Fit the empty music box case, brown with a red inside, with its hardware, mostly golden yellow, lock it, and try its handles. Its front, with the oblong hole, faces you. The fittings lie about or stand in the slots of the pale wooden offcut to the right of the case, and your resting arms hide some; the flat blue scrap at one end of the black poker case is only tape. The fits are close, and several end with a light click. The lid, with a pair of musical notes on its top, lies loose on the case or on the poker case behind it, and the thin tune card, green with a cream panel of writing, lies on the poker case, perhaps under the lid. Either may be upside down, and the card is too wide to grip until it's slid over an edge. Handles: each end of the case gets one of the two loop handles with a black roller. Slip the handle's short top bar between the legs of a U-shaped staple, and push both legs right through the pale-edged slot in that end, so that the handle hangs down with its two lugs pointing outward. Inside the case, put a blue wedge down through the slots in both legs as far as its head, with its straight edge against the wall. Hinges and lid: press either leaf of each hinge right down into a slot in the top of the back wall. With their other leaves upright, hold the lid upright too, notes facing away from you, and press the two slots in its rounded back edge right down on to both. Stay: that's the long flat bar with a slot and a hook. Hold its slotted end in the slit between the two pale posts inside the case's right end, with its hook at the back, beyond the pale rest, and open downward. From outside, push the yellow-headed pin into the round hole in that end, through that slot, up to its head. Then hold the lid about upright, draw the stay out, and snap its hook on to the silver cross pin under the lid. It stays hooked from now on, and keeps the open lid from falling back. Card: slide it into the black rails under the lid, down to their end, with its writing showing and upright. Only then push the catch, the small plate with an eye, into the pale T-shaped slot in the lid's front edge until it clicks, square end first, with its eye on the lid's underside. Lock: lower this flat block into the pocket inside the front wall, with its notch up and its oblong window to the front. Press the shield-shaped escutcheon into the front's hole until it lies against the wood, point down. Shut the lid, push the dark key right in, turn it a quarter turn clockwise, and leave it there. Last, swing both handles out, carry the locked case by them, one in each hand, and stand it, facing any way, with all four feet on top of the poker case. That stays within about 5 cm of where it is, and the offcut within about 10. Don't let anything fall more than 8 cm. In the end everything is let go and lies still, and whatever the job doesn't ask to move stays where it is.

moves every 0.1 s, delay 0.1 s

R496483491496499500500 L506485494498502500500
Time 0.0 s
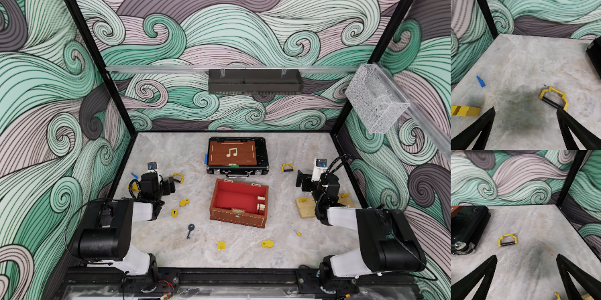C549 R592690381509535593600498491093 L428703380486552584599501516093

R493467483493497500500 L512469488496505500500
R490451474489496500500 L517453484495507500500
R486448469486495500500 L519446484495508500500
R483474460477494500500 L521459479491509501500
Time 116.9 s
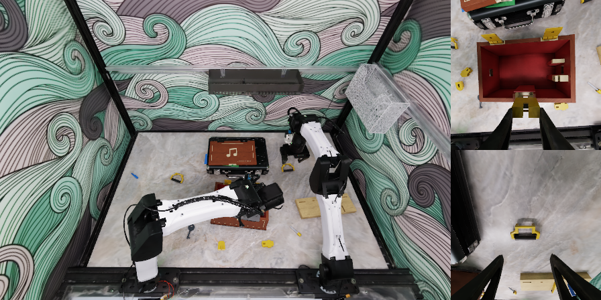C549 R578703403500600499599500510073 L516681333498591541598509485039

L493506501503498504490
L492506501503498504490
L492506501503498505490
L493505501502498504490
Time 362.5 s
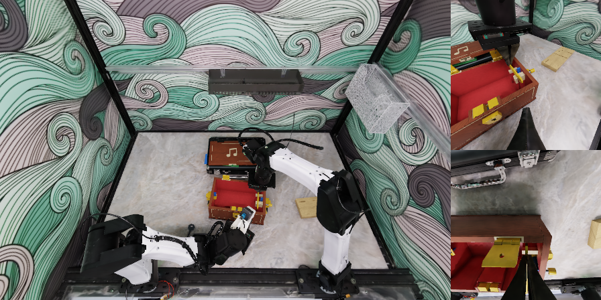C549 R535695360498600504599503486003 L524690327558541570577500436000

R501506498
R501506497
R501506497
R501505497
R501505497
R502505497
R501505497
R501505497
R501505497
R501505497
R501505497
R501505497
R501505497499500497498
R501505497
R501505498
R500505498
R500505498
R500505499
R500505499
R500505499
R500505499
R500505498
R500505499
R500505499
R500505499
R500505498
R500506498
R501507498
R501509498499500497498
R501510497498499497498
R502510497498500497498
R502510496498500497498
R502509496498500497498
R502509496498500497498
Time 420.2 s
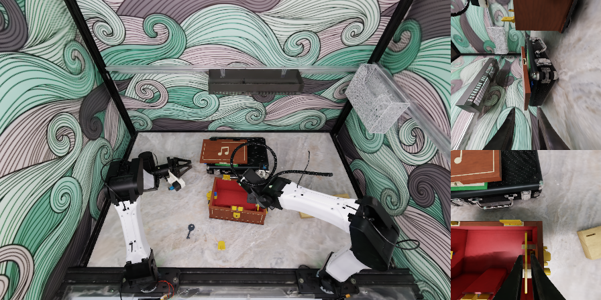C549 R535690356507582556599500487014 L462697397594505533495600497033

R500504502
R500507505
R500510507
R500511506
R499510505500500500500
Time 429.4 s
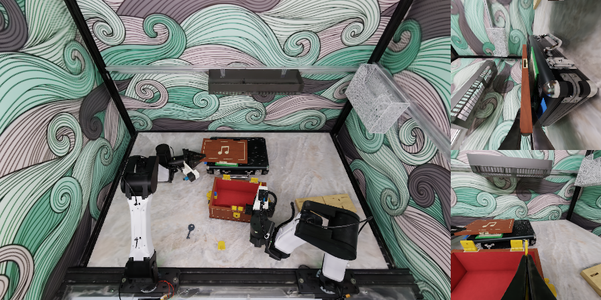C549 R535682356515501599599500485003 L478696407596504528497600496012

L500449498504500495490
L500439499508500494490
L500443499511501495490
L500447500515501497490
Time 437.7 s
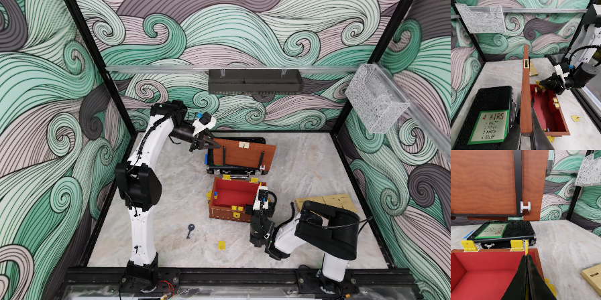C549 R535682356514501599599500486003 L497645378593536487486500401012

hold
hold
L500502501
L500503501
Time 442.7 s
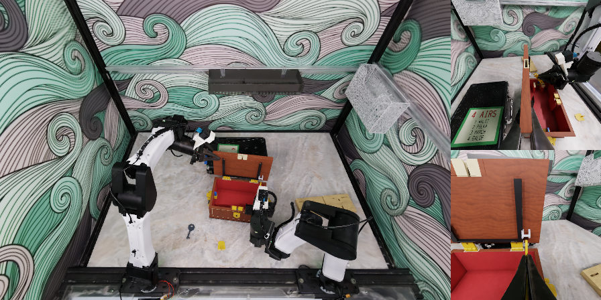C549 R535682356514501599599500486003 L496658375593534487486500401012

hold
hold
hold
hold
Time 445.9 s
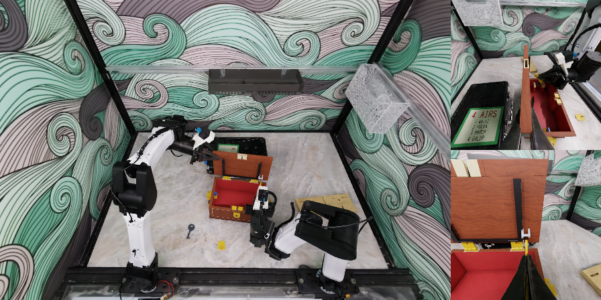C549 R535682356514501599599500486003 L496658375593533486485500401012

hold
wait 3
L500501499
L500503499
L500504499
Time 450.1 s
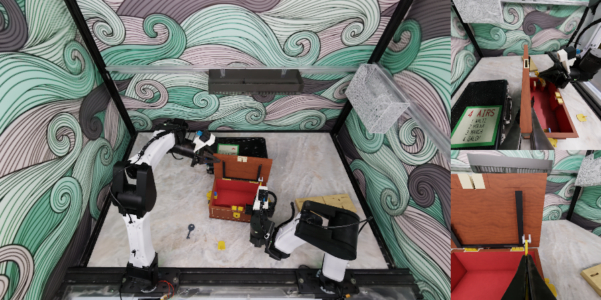C549 R535682356514501599599500486003 L496662375594533487486498401012

L501511500
L501511500
L501511500
L501511500
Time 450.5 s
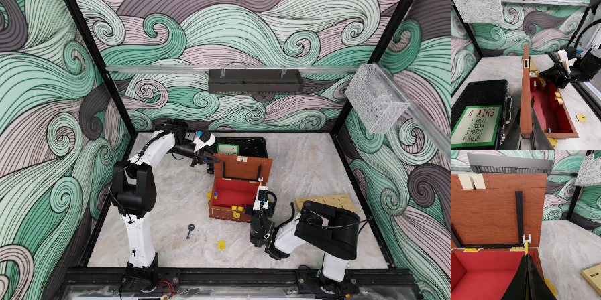C549 R535682356514501599599500486003 L496662375594533487487498401012

L501510501
L501510501500500503490
L500509501500500503490
L501509501500500503490
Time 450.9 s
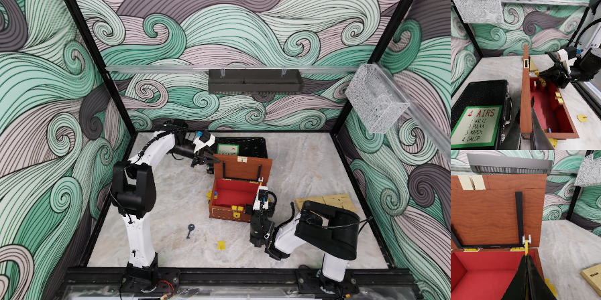C549 R535682356515501599599500485003 L496663375594532487487499401012

L500507501500500503490
L500507501500500503490
L500507500500500503490
L500506501
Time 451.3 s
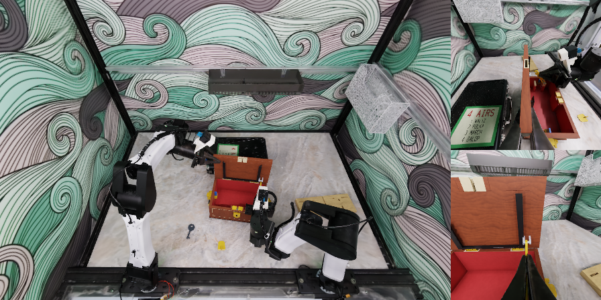C549 R535682356515501599599500485003 L496663375594533487486499401012

L499505501
L498502501
L498502501
L498502501
L499502501
L499502501
L499502501
L499502501
L499502501
L499502501
L499502501
L499503501
L499504501
L499505501
L499506501
L499505500
L499505500
L499505500
L499505500
L499505500
L499505500
L499505500
L500505500
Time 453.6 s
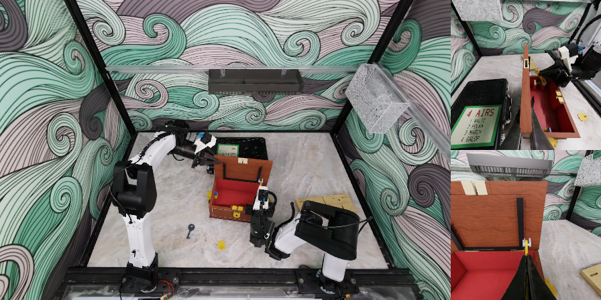C549 R535682356515501599599500485003 L497664375593534487486499401012

L500505500
L500505500
L500505500
L500505500
L500505500
L500505500
R500502502497500500498 L498502500501500500490
R501503504494501501498 L496500501502500499490
R502503505492501501498 L497501498504501499490
R501503506491501502498 L498501495506501499490
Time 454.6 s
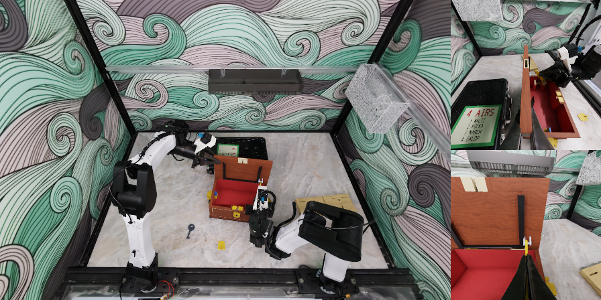C549 R535683356514504599599499486003 L497664375593533487486499401012

R501503505492501502498 L499501493507501499490
R501504505491501503498 L499501494507501499490
R502505505490501503498 L499500496504501500490
R502505506489501503498 L499500498
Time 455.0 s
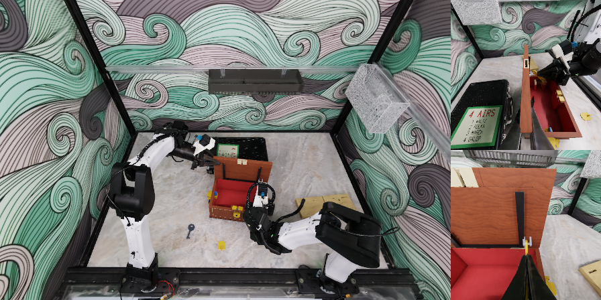C549 R535684358514513598599498486003 L496664374594533488486504401012

R502506506489501503498 L500500498
R502504504492501503498
R501503502495501502498
R501501501497501502498
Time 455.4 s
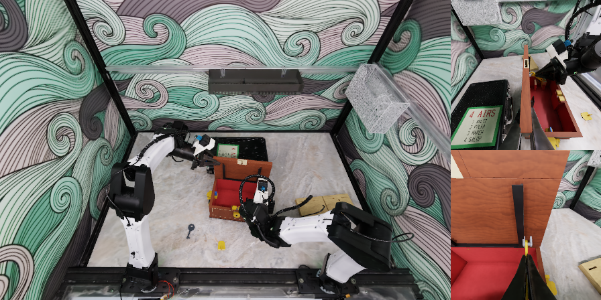C549 R535685359514522597599498486003 L496664374594533488486504401012

hold
hold
hold
R501498501
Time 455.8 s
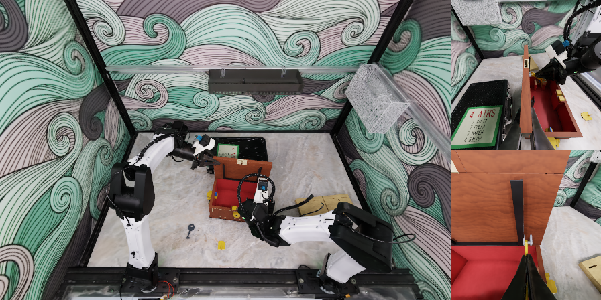C549 R535685359514524596599499486003 L496664374594533488486504401012

R501498501
R501498501
hold
hold
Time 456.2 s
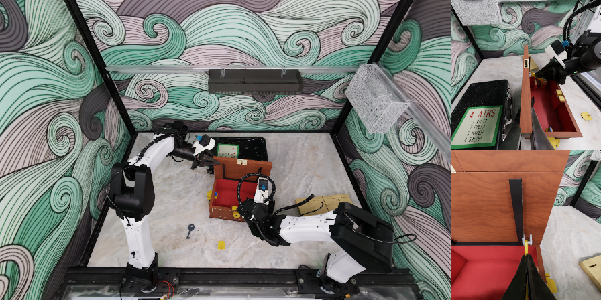C549 R535686359514525596599499486003 L496664374594533488486504401012

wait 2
R500499501 L499501496504500500490
R500500501499501501498 L499501493507500499490
R500500501498501501498 L498501491509500499490
R501501501497501501498 L499501491510500499490
R501502501497500501498 L499501495507500500490
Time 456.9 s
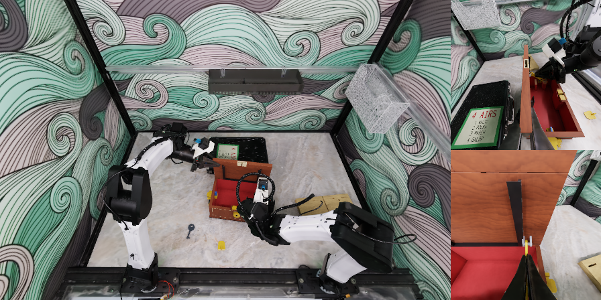C549 R535686359514526595599499485003 L496664372594532490486511402012

R501502501497500501498 L499501497504500500490
hold
hold
hold
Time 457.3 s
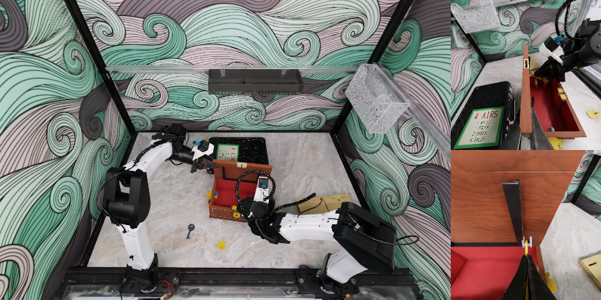C549 R535686360514529595599499485003 L496664371594532491486515402012

hold
hold
hold
hold
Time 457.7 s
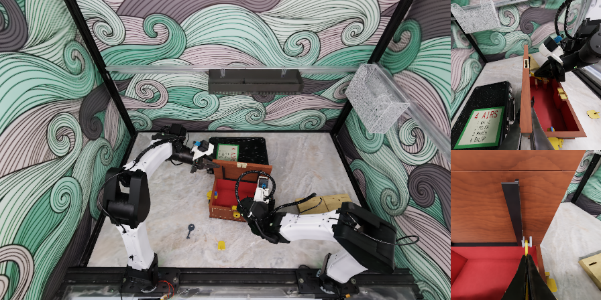C549 R535686360514529595599500485003 L496665371594532491486515402012

R500501500498501500498
R500502501497501500498
R501502501496500501498
R501502501496500501498
R500502501496500501498
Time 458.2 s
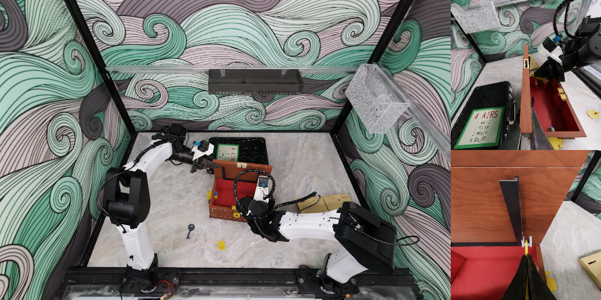C549 R535687360514532594599499485003 L496665371594532491486515402012

R500502501497500500498
R501502501497500501498
R501501501497500501498
R501502502496500501498
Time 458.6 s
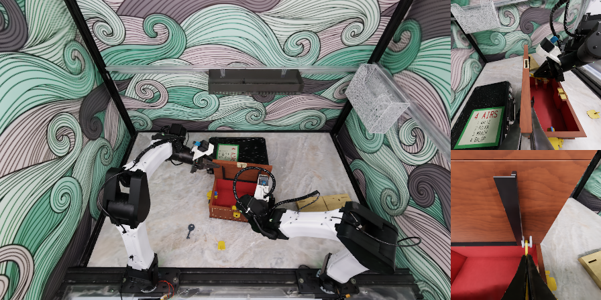C549 R535687360514536592599500485003 L496665371594532491486515402012

R501502501496500500498
R501502501496501500498
R501502501496501500498
R501503501496500501498
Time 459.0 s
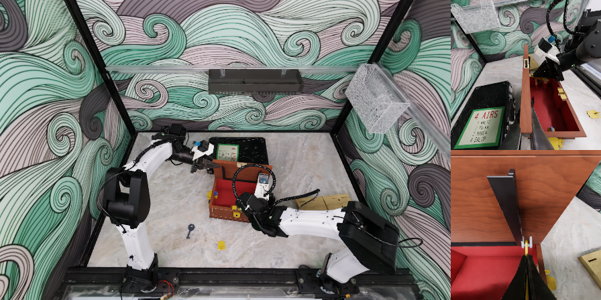C549 R536687361514540591599500485003 L496665371594532491486515402012

R501503502496500501498
R501503501
R501503501
R501503500 L500500498
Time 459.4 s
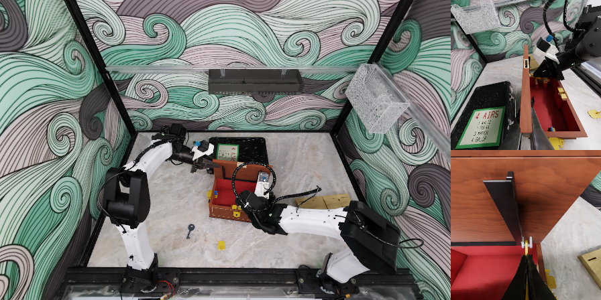C549 R536687361514542590599500485003 L496665371594532492486516402012

R501503500 L500500498
R501503500 L499500498
R501503500 L499500498
R501503500 L499500498
R501503500 L499500498
R501503500 L499500498
R501502500 L499500498
R501502500 L499500498
R501502500 L499500498
R501502500 L499500498
R501502500 L499500498
R501502500 L499500498
R501501500499500500516 L500500498
R500501501499500500516 L500500498
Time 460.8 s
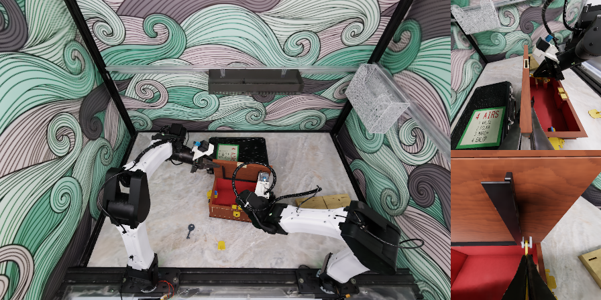C549 R536688361513543589599501485004 L496665371594532492486516402012

R501500500499501499512
R498497499
R496489488
R493483478502499498500
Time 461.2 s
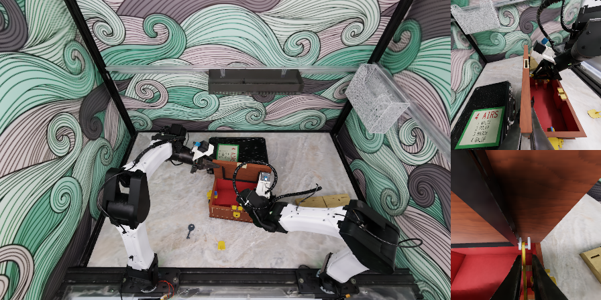C549 R536690361514547587599502483018 L496665371594532491486516402012

R495481474503499498500 L499500504496500501490
R498478475504500498500 L499499508493499501490
R503479482504502498500 L499499511490499502490
R504482486504503497500 L500499513488499502490
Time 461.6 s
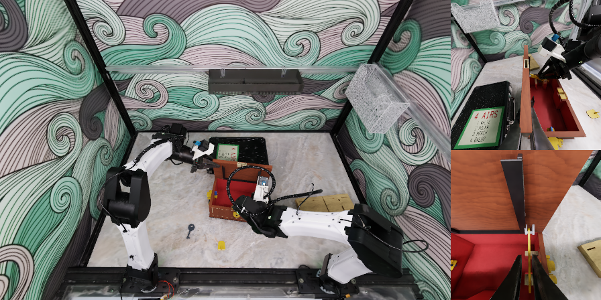C549 R533688355511548587599502486018 L496664371594533490485513402012

R504484490504502497500 L500499513487499502490
R504485492505502497500 L500500513487499502490
R504486495505501498500 L499500512487499502490
R503485497506501498500 L499500512487500502490
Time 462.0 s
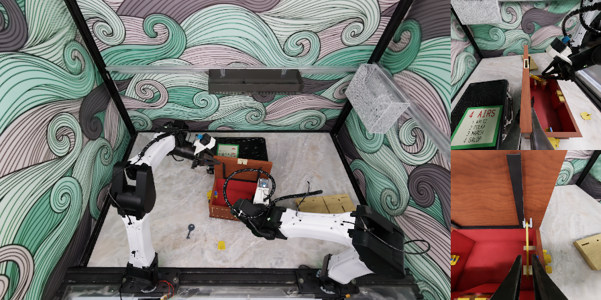C549 R534687352513549586599501485018 L496664375593533487485502401012

R502485498506501499500 L499501512487500502490
R502485498506500498500 L500501512487500502490
R501486498505500498500 L499501508491500501490
R501488498504500498500 L499501507492500501490
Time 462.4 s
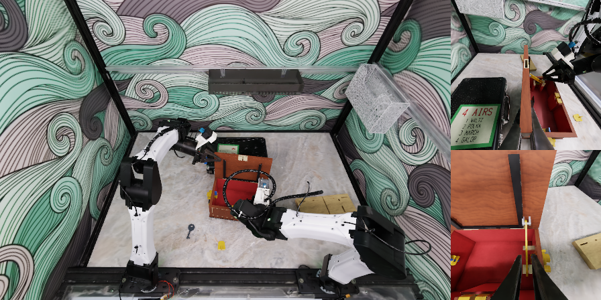C549 R534686352513548587599501484018 L497664378593533482485488402012

R502492500503500498500 L499501508492500501490
R501496500 L499501507492500501490
L499501508492499501490
L499502508492500501490
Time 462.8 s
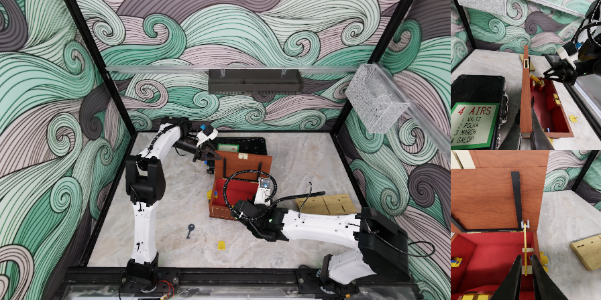C549 R534683351514544588599501484018 L497665380592533480486481403012

L499501508492500501490
L498501505494500501490
L498500502
L498500501
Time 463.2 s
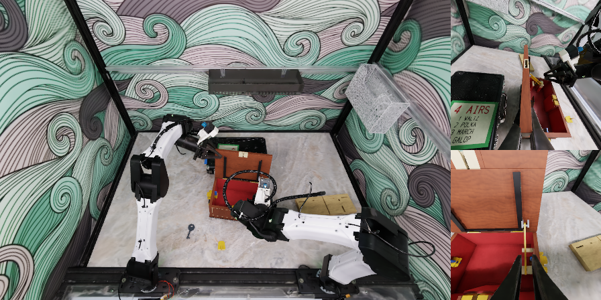C549 R534683351514544589599500484018 L498665382592532478486474404012

L498500501
L498500502
L498500501
hold
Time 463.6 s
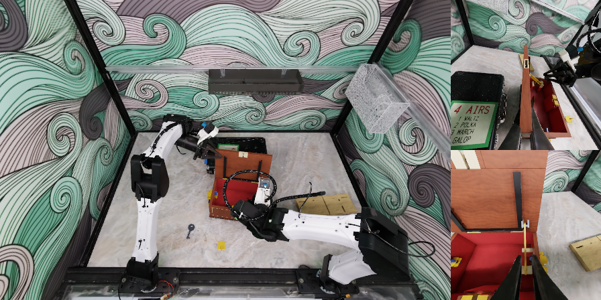C549 R534683351514544589599500484018 L498665382592532477486474405012

hold
hold
L499500500500500500523
L499500499500500500523
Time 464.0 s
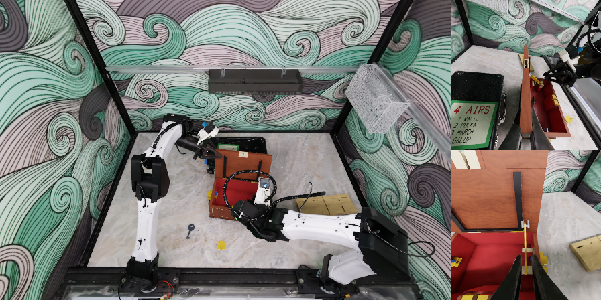C549 R534683351514544589599500484018 L497666382592533477485474405013

L500498500499499499519
L502490500499498495500
L503488500499498494500
L503487500499498494500
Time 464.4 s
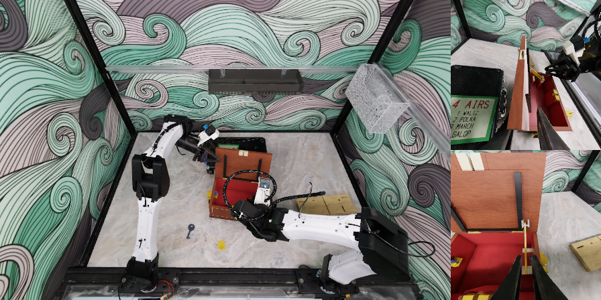C549 R534683351514544589599500484018 L496669382590537476486473405033

L496483503506498494500
L489481505512499494500
L483481506517499495500
L483480505519500496500
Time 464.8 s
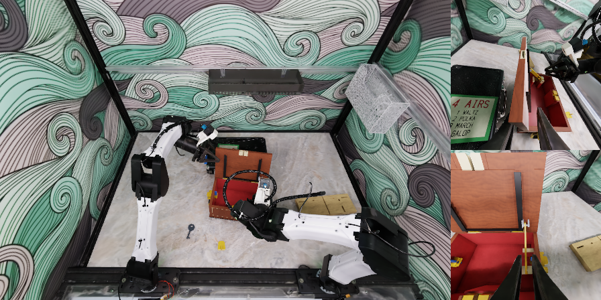C549 R534683351514544589599500484018 L495669383591535477486474404033

L486480503519500496500
L493483501515501497500
L495487501514501498500
L494488503514501498500
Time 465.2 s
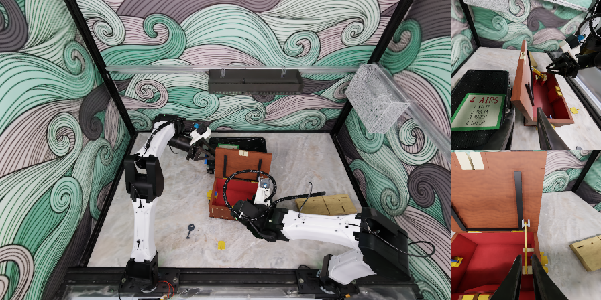C549 R534683351514544589599501484018 L490666384592535482487484402033

L492488503515501498500
L491487504516501498500
L491486503516501498500
L494487502513501499500
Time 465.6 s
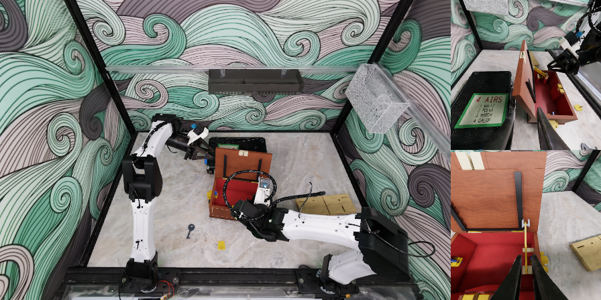C549 R534683351514544589599501484018 L488665384592535484486491401033

L497489501510501499500
L499490501509501499500
L499490500508501499500
L499490500507501499500
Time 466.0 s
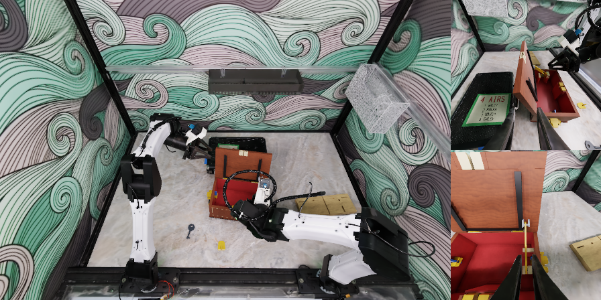C549 R534683351514544589599501484018 L487665385592535485486496401033

L499490500507500500500
L500491500506500500500
L500492501505500500500
L500497502
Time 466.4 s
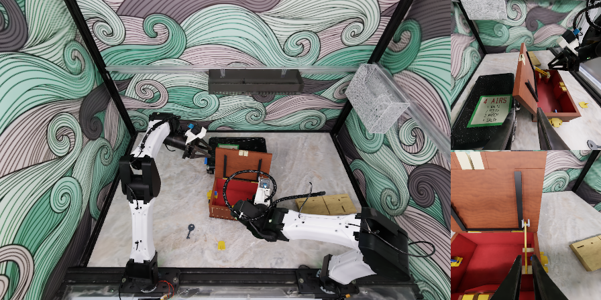C549 R534683351514544589599500484018 L487662384592536486485501401033

L500503503
L500504503
L500504502
L500504502
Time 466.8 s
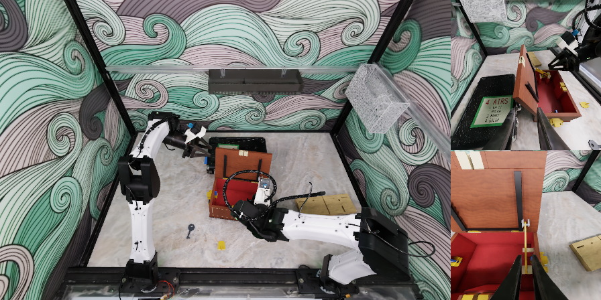C549 R534683351514544589599500484018 L487661385593536487485503401033

L500504502
L500504501
L500503501
L500503501
L500503501
L500503501
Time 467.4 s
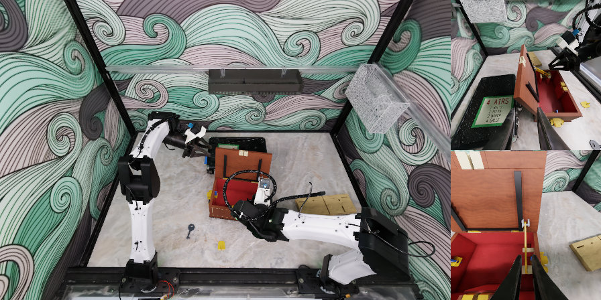C549 R534683351514544589599500484018 L487661385593536487485503401033

L500504501
L500504500
L500502500
hold
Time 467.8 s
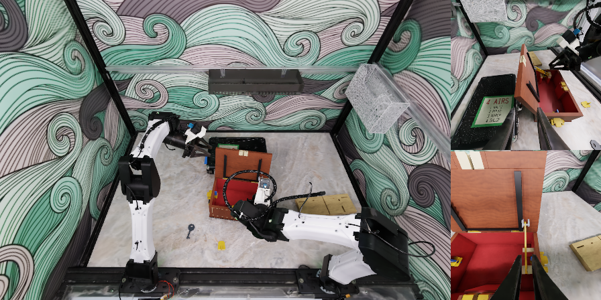C549 R534683351514544589599500484018 L487662385593536487485503401033

hold
L502487501506499504500
L504473503513498508500
L508460509516495513500
L512448514519493516500
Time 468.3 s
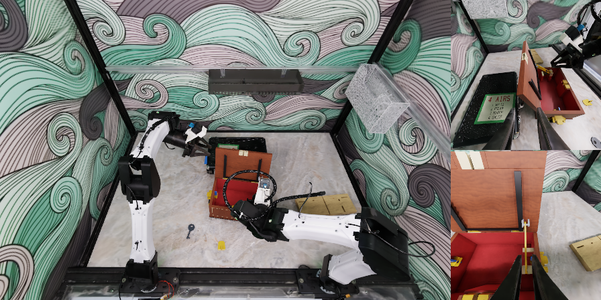C549 R534683351514544589599500484018 L487662387591540490487505401033

L520454521516488517500
L524471527510484517500
L522499531502480516506
L520515536498478514506
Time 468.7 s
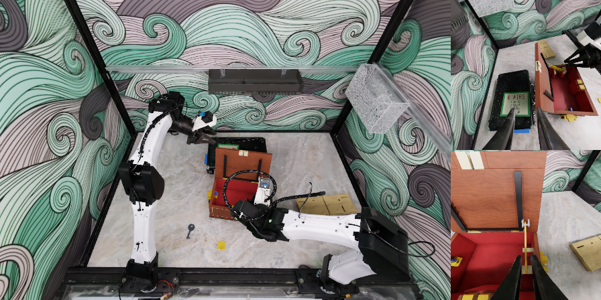C549 R534683351514544589599500484018 L493650393583555504493519402034

L515523535497480511500
L514531535494481509500
L514536534493481508500
L513532530493483507500
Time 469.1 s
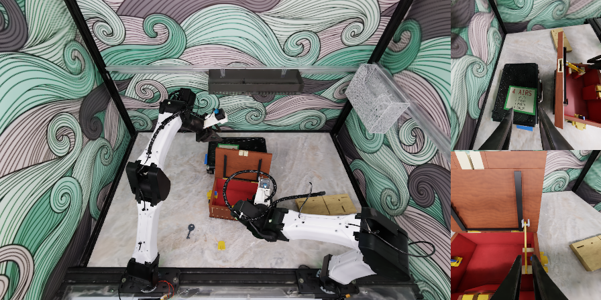C549 R534683351514544589599500484018 L497657401574565515508514401038

L514530527494484507500
L514529525494484507500
L513525522495485506500
L512529520495485506500
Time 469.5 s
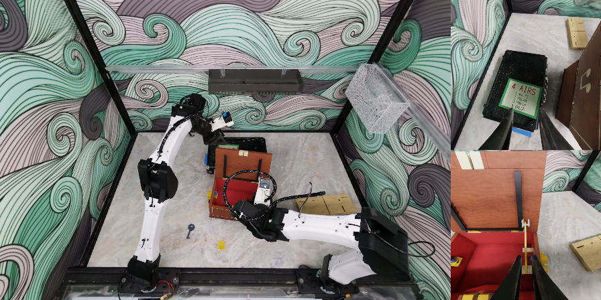C549 R534683351514544589599500484018 L501669407566573517521504402038

L511533519495484506500
L510530517497485505500
L509533516498486505500
L508533515499487504500
